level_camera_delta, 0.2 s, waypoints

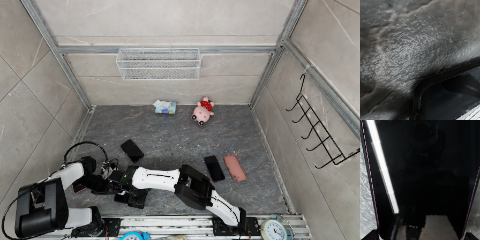R -177 863 236, 1 100 -1, 16 1 99, 73. L -319 870 262, 51 86 -8, 85 -52 -12, 2. Camera 888, 0 77 64, 100 0 0

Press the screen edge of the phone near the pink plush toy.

R503507500499499499499 L498498497500500500498
